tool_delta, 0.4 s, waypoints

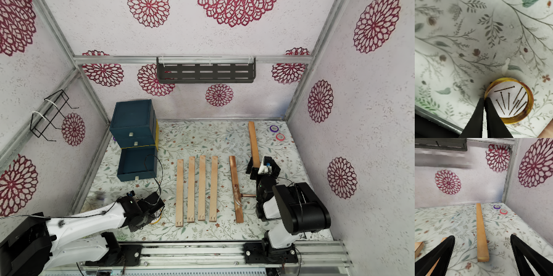R 254 729 464, 16 7 98, 99 -1 -16, 94. L -274 847 243, -15 96 23, 85 1 53, 3. Camera 872, 0 77 64, 100 0 0

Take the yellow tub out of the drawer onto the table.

R500500500 L500502498500499500515
